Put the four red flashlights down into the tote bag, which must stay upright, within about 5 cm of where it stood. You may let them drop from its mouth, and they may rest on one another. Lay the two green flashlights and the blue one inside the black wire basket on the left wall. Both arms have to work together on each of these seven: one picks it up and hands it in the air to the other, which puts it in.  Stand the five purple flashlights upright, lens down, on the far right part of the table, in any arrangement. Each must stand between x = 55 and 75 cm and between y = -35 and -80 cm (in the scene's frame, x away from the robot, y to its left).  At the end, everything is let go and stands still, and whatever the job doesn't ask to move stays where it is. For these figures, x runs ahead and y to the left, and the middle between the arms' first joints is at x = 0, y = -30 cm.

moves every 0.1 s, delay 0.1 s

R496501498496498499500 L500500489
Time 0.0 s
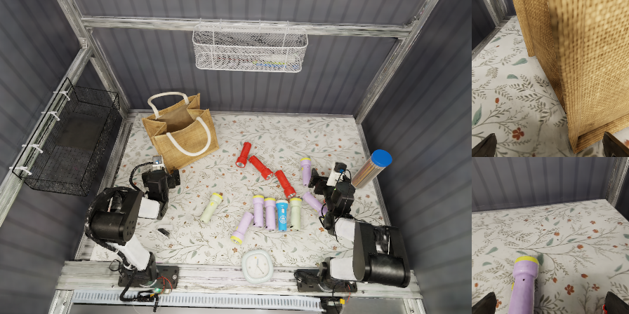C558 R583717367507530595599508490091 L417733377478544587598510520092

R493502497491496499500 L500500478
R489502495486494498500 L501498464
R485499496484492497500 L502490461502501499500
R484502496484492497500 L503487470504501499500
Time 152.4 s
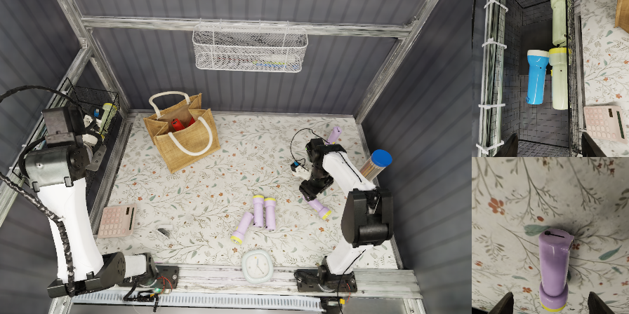C558 R570726344509599488577501563061 L390643343452569554581559497053

R502538505
R502537507
R502531508
R502525507
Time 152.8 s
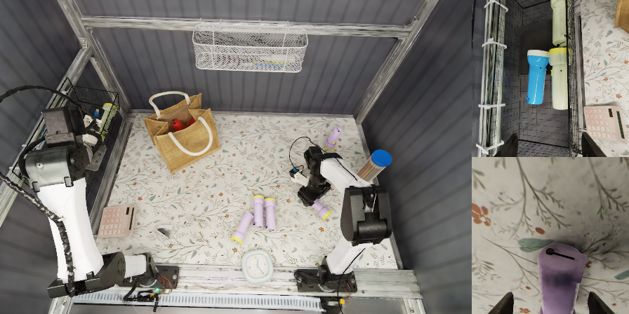C558 R570736343509599489578500563061 L390643343452569554581559497053

R502517507501498499483
R502512505500498499483
R502509503499498499490
R502509501
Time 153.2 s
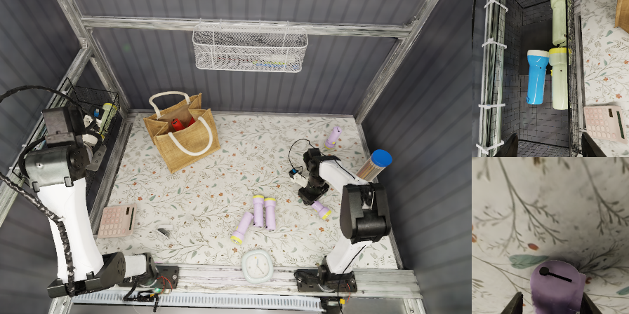C558 R570739345508599491578499563045 L390643343452569554581559497053

R502509500497498499500
R502509500497498499500
R502507500498499499460
R502502502500499499460
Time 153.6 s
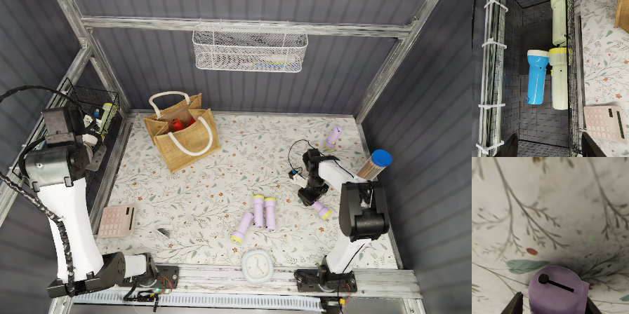C558 R570741344509599489577500564041 L390643343452569554581559497053

R501500502500499499465
R501500502500499499465
R501500502500500499465
R500491502
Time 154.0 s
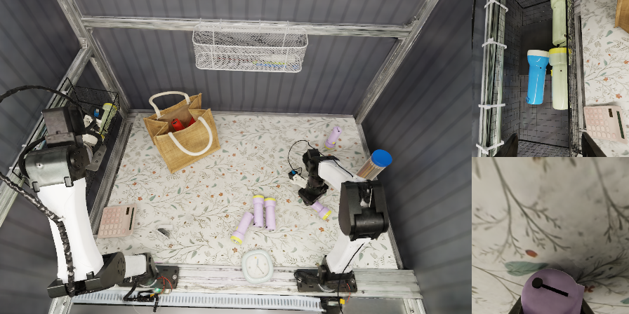C558 R570741344509599489577500564036 L390643343452569554581559497053

R499483502
R497468504502501501490
R495455504
R490451510506502504490
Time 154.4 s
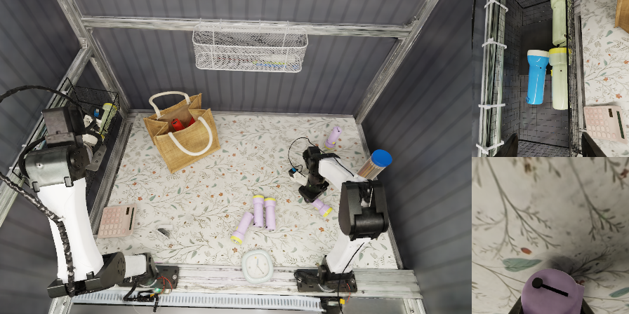C558 R571738347510599490577499564036 L390643343452569554581559497053

R485451515511503507490
R479459520515505510490
R474466524517506512490
R478475519514505510490
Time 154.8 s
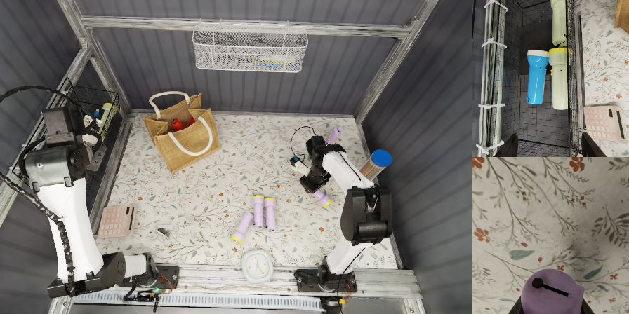C558 R569727353506600500578496562036 L390643343452569554581559497053

R474475527517505511490
R472473534521505513490
R475474530519505511490
R473470535522505513490
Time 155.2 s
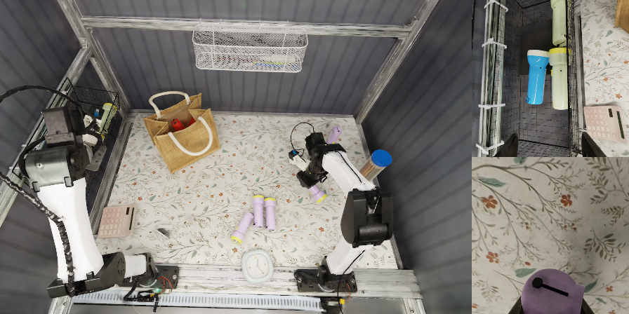C558 R564724360498599513581494558036 L390643343452569554581559497053

R470468539524506514490
R474471532521504512490
R472469535523505513490
R471469537524505514490
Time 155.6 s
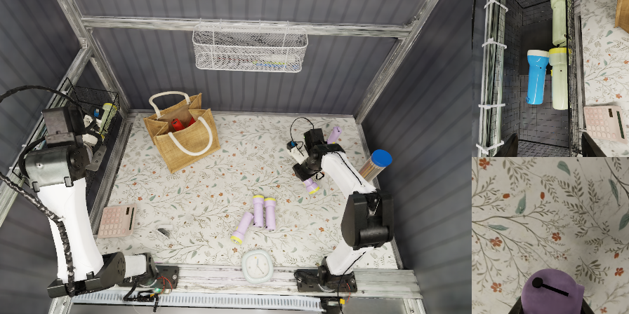C558 R559721368493596527584491554036 L390643343452569554581559497053

R475472530520504512490
R473471533522504513490
R470468537524505515490
R474470530521504513490
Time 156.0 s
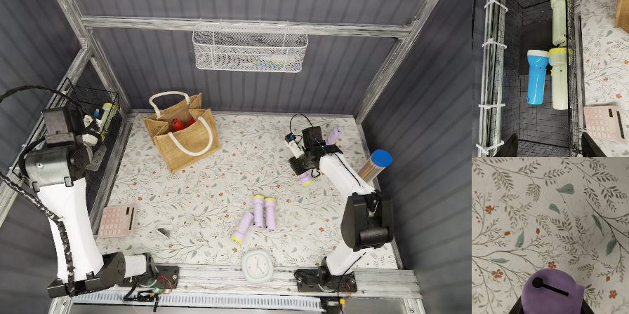C558 R555718376488590541587489549036 L390643343452569554581559497053

R472466535523504514490
R470464539525505515490
R474468532522503513490
R472467535523504514490
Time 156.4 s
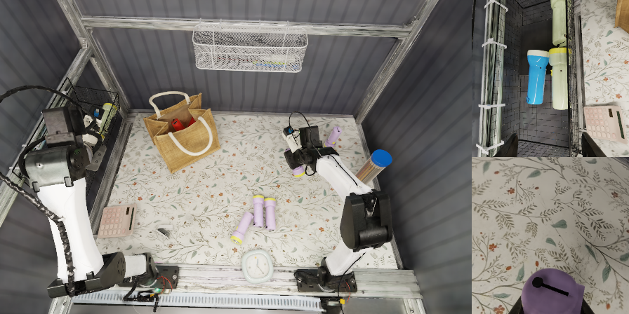C558 R550715385484581556589488543036 L390643343452569554581559497053

R472468539525504515490
R476472533521504513490
R474472535522504514490
R473469538524505514490
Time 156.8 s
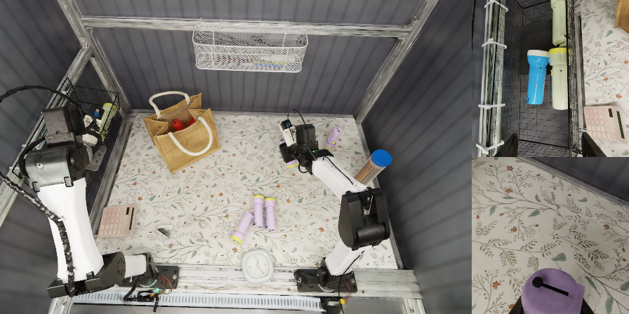C558 R544711393479569569592489539036 L390643343452569554581559497053

R477470532522504512490
R475468535524505513490
R474463538526505515490
R478466532523504513490
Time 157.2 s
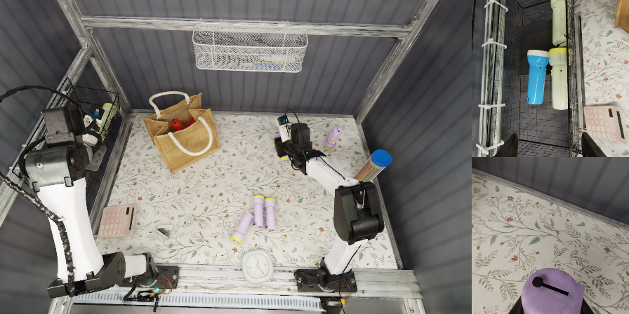C558 R539709402478557579594490534036 L390643343452569554581559497053

R477465535524504514490
R476459540526505515490
R478458535524504514490
R478463538523503513490
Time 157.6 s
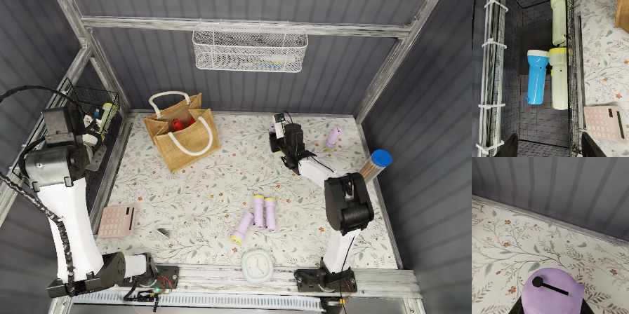C558 R534711412478544587596492528036 L390643343452569554581559497053

R480465541523503513490
R481467542522503513490
R481475541521502512490
R482477537519502511490
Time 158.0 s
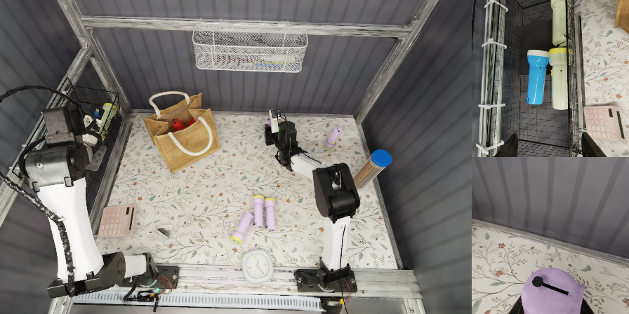C558 R532712422478534592597494525036 L390643343452569554581559497053

R482475536519501510490
R484474531517501510490
R485471525516501509490
R487470521515500509490
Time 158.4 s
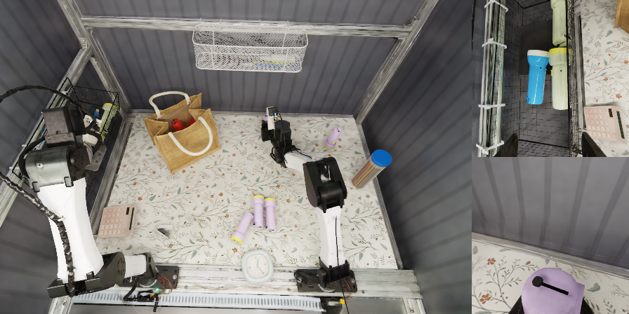C558 R530717432479527594597495523036 L390643343452569554581559497053

R488470517514500508490
R488471514513500508490
R489472513512500508490
R489472512512500508490
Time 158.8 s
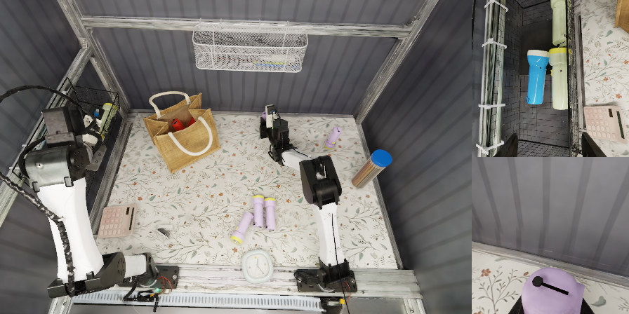C558 R529718437479523595597495522036 L390643343452569554581559497053

R489472512512500507490
R490472511512500507490
R490471509511500507490
R491470506511499507490
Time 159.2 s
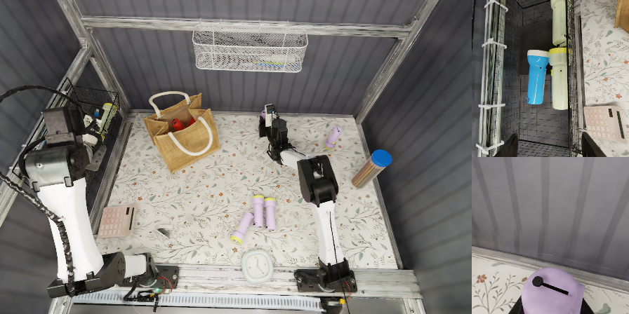C558 R528719439480521596598496522036 L390643343452569554581559497053

R491469505511499507490
R491469504511499506490
R491469504510499506490
R492470503510499506490
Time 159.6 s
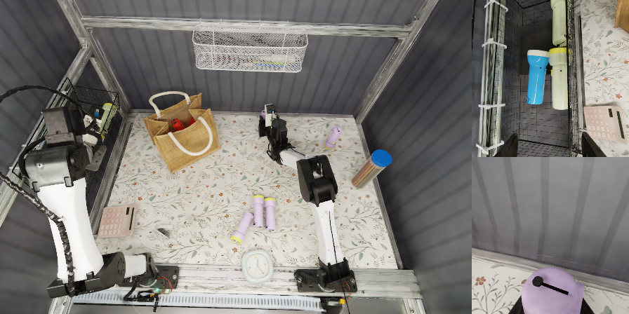C558 R528720440480520596598496521036 L390643343452569554581559497053

R492469503510499506490
R492472503509499506490
R493478502507500504490
R495485501505500503490
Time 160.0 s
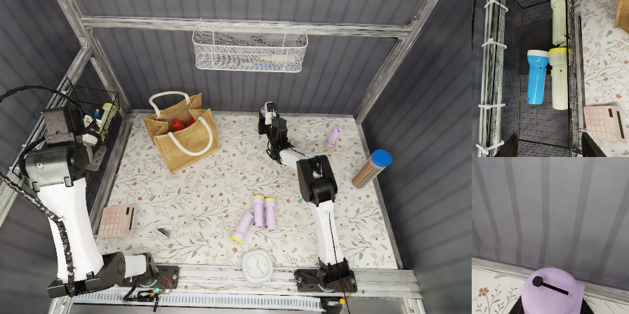C558 R527715441479514597598498521036 L390643343452569554581559497053

R498493500
hold
R503501500
R502502500
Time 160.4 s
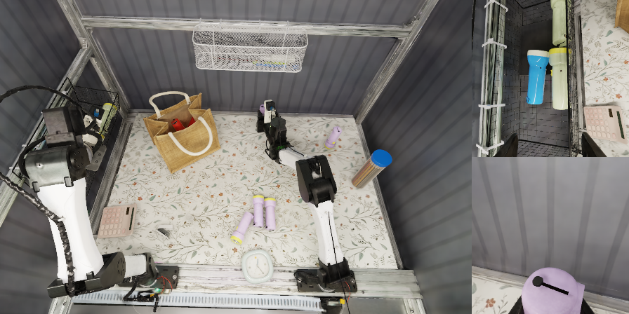C558 R525711441478509597598499522036 L390643343452569554581559497053

R502502500
R502502500
R502502500
R502502500
R501502500
R501502499
R500502499
R500507499
R500511499
R501517499
R501524499
R501527499
R500527499
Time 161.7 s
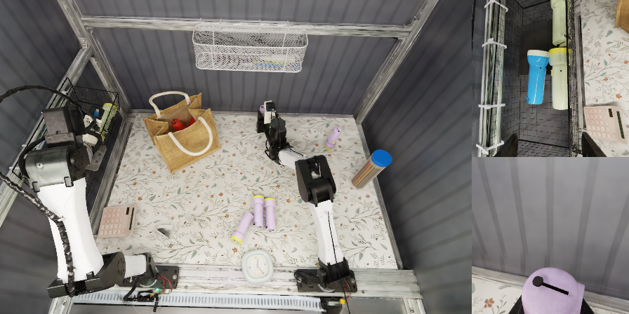C558 R525713441478509597598499522036 L390643343452569554581559497053

R501522498
R500516498
R501511498
R500509498
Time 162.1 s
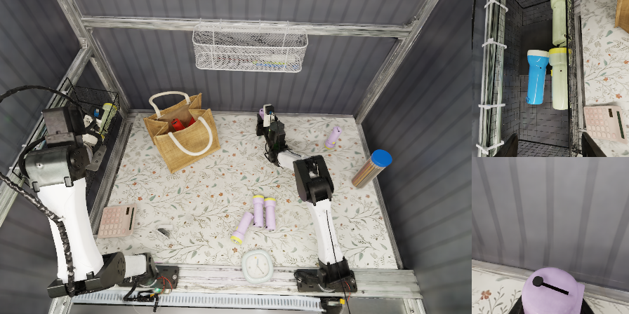C558 R525718441478510597598499522036 L390643343452569554581559497053

R501509498499500499523
R500510498499500499523
R500510498498500499521
R500512498
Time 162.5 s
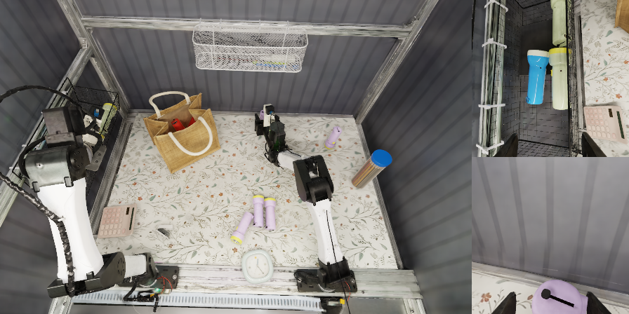C558 R525717441478508597598500522057 L390643343452569554581559497053

R501513498497500499500
R501511499
R503507491
R504500483
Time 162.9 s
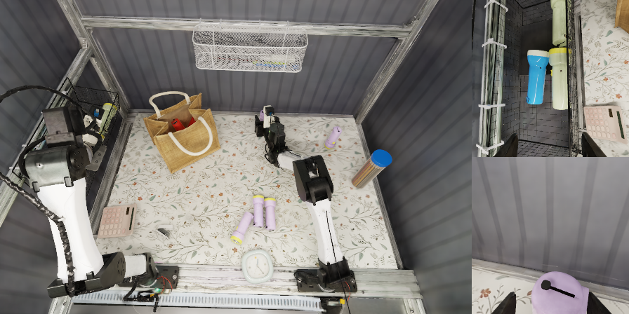C558 R526720440479510597598499522057 L390643343452569554581559497053

R506492471498500500500
R506471465500501501500
R503448477506501503500
R497437477506502505500
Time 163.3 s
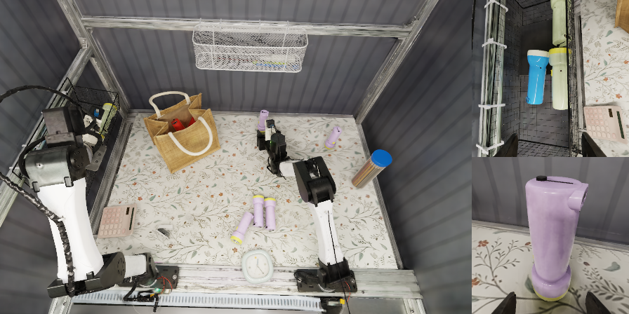C558 R529733430480524595598498521057 L390643343452569554581559497053

R493445472502503506500
R494462468497504505500
R492470465492505504500
R493477462489506504500
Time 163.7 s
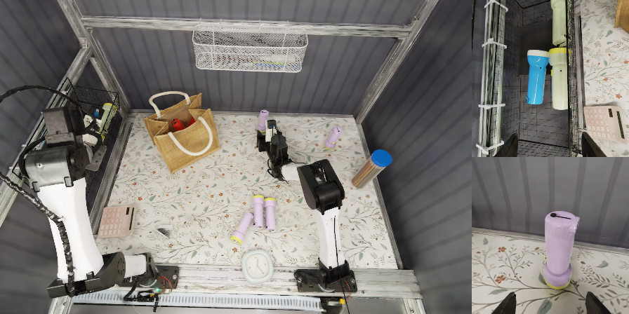C558 R527722421482523596598501519057 L390643343452569554581559497053

R496482461486507503500
R496483459485507503505
R497484458484508503505
R498488457483508502500
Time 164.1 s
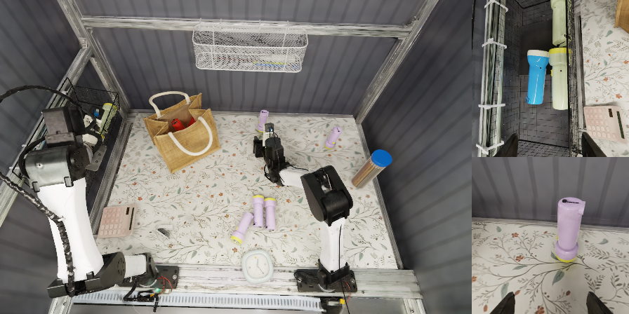C558 R524720409485535592599505514060 L390643343452569554581559497053

R498491455482509502500
R499493453481509502500
R501495453481509502500
R502495451481509501500
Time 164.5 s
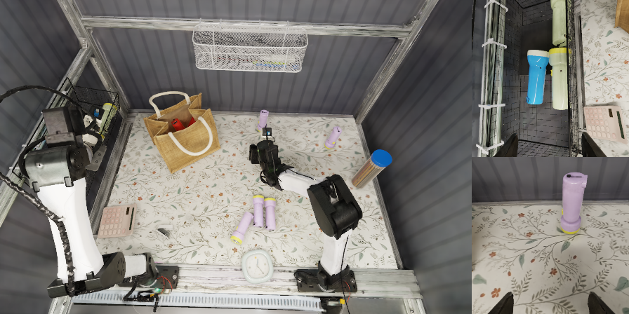C558 R520718396489549586599510507061 L390643343452569554581559497053

R502495449480509501500
R502495451481509501500
R502493451481509501500
R501489451482510501500
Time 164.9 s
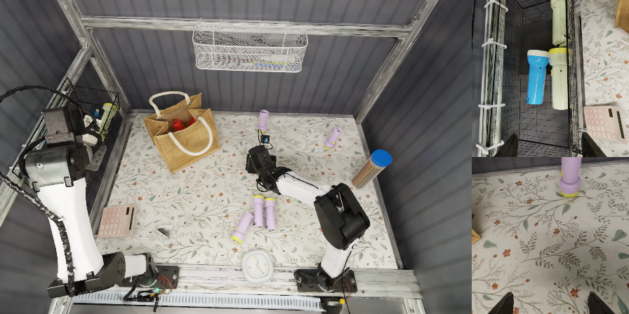C558 R518720382494565576599511499061 L390643343452569554581559497053

R500485456484510502500
R499485455483510502500
R500487453482511502500
R502488457483510501500
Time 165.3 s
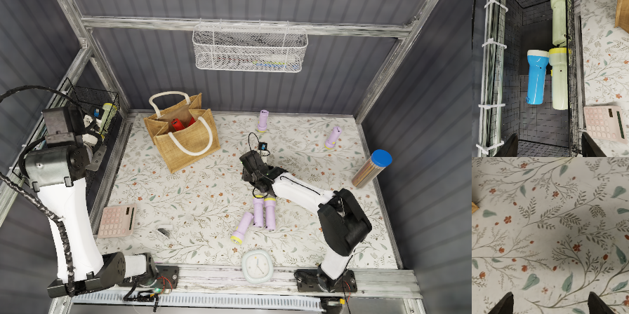C558 R514721368498579562599512488061 L390643343452569554581559497053

R500490454482509502500
R499491451481509502500
R499491456483508502500
R498492453481508502500
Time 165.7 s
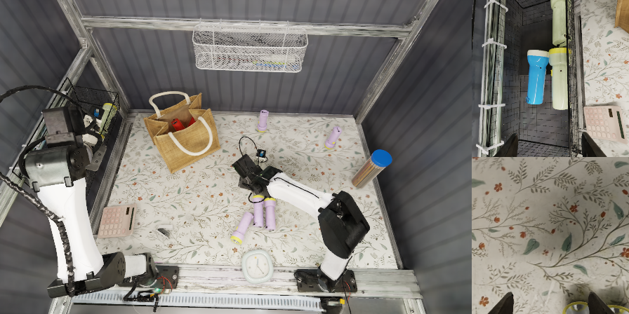C558 R512722358500587550598511481061 L390643343452569554581559497053

R499494451479509502500
R499494455481508501500
R498496452480508500500
R498499449478509500500
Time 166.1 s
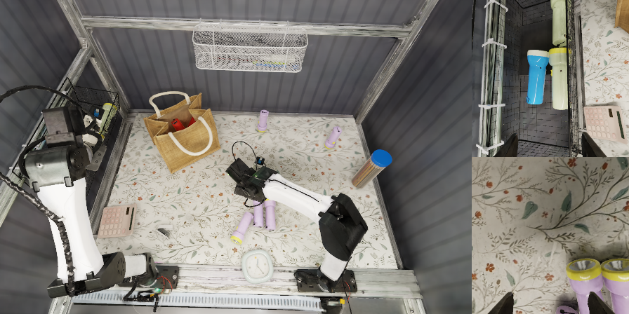C558 R508721347499594535596511473061 L390643343452569554581559497053

R500500454480508499500
R501500454480508499500
R501499457481507498500
R500497460482507499500
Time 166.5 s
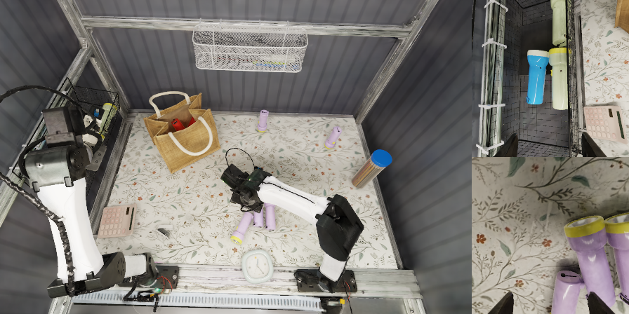C558 R505723336498598520593509465061 L390643343452569554581559497053

R501496464484506498500
R503495468486505498500
R503494472488504498500
R504493476490504498500
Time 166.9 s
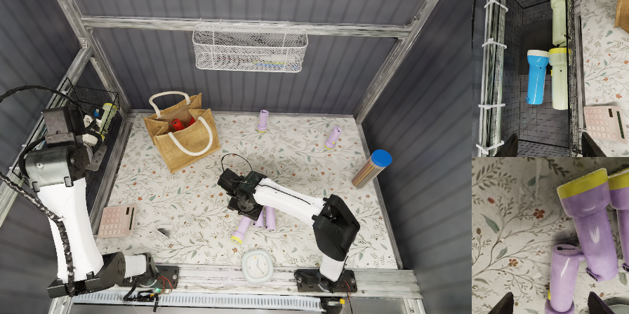C558 R503725328497600507592505460061 L390643343452569554581559497053

R504493479491503498500
R505493480492503497500
R505494481492502497500
R505494481492502497500
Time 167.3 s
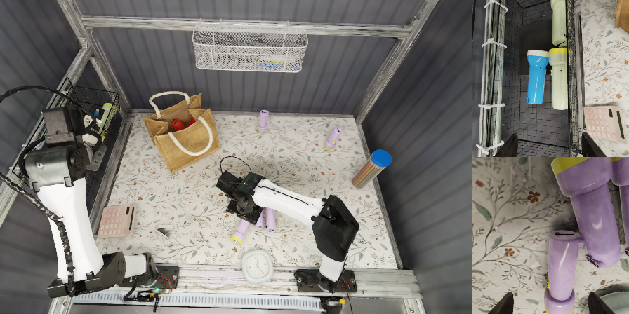C558 R502725324496600502590504458061 L390643343452569554581559497053

R506493483493502497500
R507492486494501497500
R508492488495501496500
R508492489496501496500
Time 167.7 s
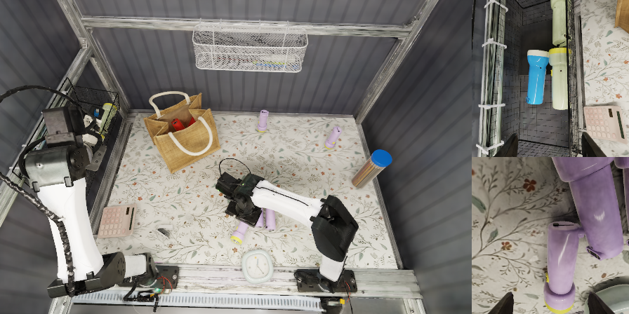C558 R501725322495600498590504456061 L390643343452569554581559497053

R508492490496500496500
R508492491496500496500
R507493492497500497500
R507495493497500497500
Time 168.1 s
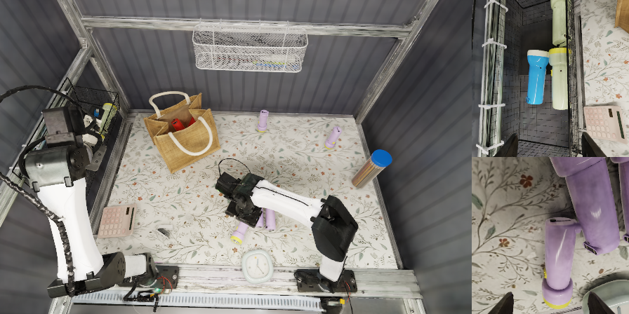C558 R501724321496600497590502456061 L390643343452569554581559497053

R506497495498500498500
R504497497
R501498500
R500498501
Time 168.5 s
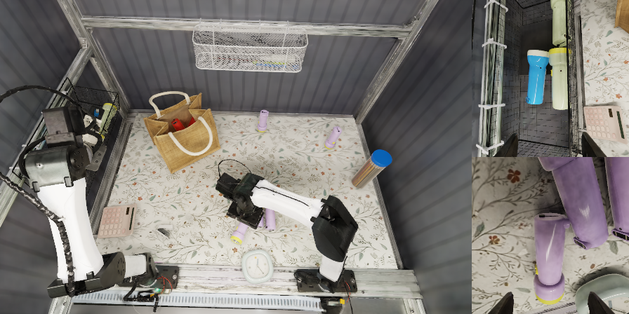C558 R503724319499600494590498456061 L390643343452569554581559497053

R499498501
R499498501
R499498501
R499498501
R499498501
R499498501
R499498501
R499499501
hold
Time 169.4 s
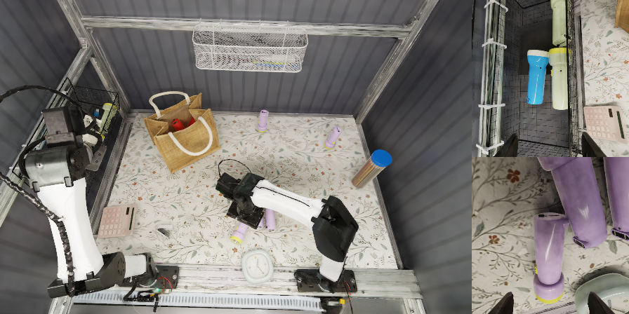C558 R503724319499600494590499456061 L390643343452569554581559497053

hold
hold
hold
hold
hold
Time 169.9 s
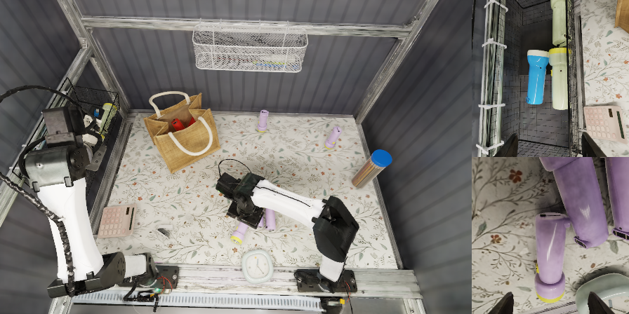C558 R503723319498600495590499456061 L390643343452569554581559497053

hold
hold
R501510499
R501519499
R501532498
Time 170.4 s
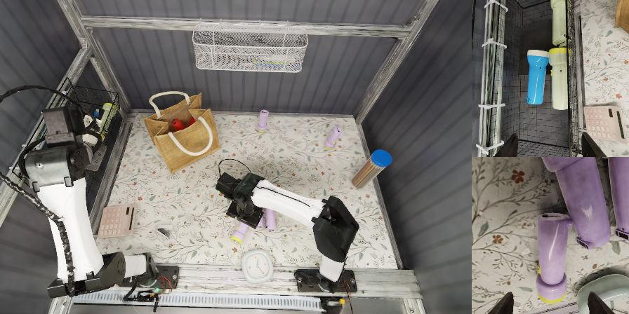C558 R503725319498600495590500456061 L390643343452569554581559497053

R500540498
R498541500
R497541500
R496535500
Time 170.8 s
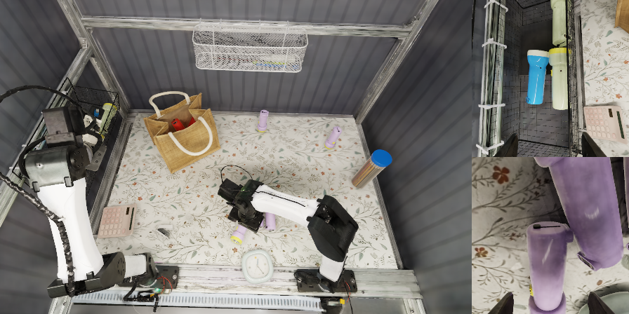C558 R503734318497600495590501456061 L390643343452569554581559497053

R497529500
R498520499500501498483
R500516498499500498483
R502514497499500497490
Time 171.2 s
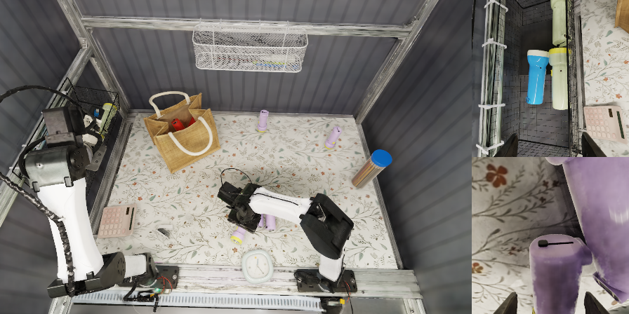C558 R502738319495600496590503455050 L390643343452569554581559497053

R504513497498500496500
R505513497498500496500
R505513496498500496500
R504511497498500496460
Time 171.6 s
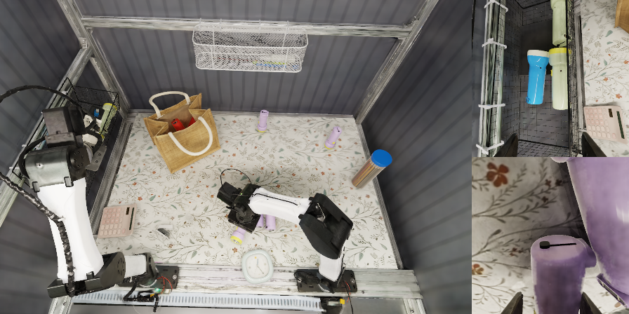C558 R502739319496600496589502455045 L390643343452569554581559497053

R503507498499500498460
R502503499500500499466
R502503499500500499465
R502503499500500499465
R502494499
R502486499
R502467500
R502449501
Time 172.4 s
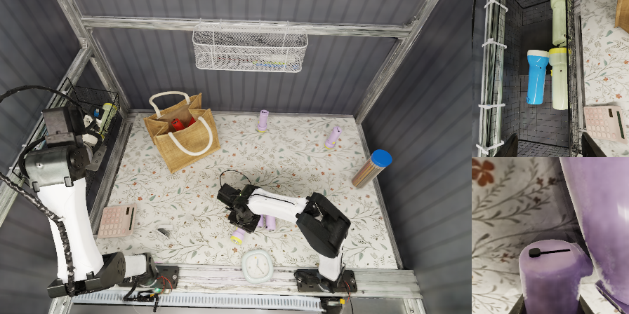C558 R503740318499600494589498455036 L390643343452569554581559497053

R501433506502499500490
R503425509504499501490
R514432519509498500490
R523443528512496499490
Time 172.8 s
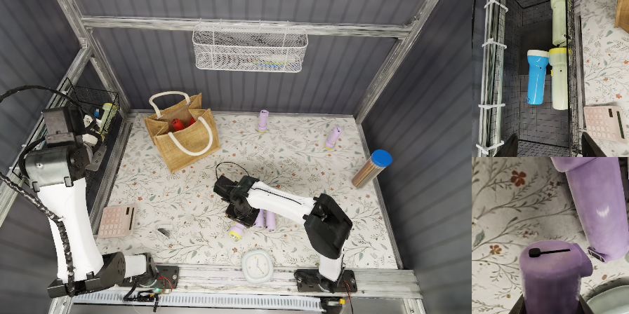C558 R501727321499600496590500455036 L390643343452569554581559497053

R529459537516495498490
R530468544518494498490
R524472543519493499490
R522473544520492500490
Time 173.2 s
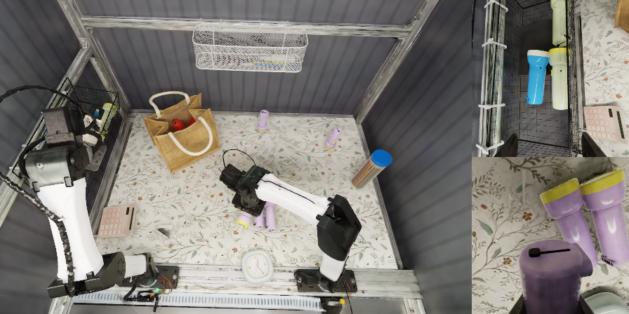C558 R508719330503600508591501458036 L390643343452569554581559497053

R521475546522492500490
R520476546521493501490
R519475549523493501490
R518474551524492501490
